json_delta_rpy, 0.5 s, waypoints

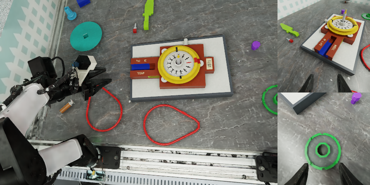R 187 -324 62, 42 49 -76, 76 -65 1, 54. L 255 257 110, 48 -75 -46, -85 -53 -1, 37. Camera -1 3 712, 31 21 -93, 7 -98 -20

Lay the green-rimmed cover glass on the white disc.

{"right": {"position": {"x": 5.9, "y": 5.8, "z": -4.5}, "rotation": {"roll": -14.4, "pitch": 13.0, "yaw": -4.9}}}
